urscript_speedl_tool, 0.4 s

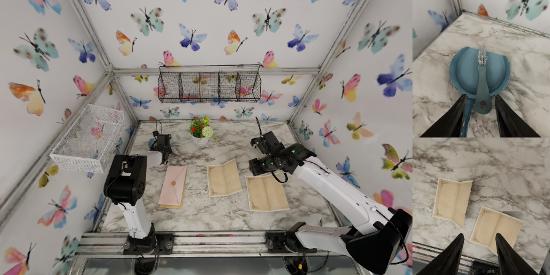R 229 605 323, -10 93 36, 96 -1 28, 52. L -273 744 521, -33 67 66, 90 2 43, 46. Camera 796, 0 77 63, 100 0 0

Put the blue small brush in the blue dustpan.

speedl(in_tool([0.000, 0.000, 0.000, 0.00, 0.00, 0.00]), a=5) # right
rq_move(103) # right
speedl(in_tool([0.009, -0.004, -0.099, -0.11, 0.02, 0.07]), a=5) # left
rq_move(123) # left
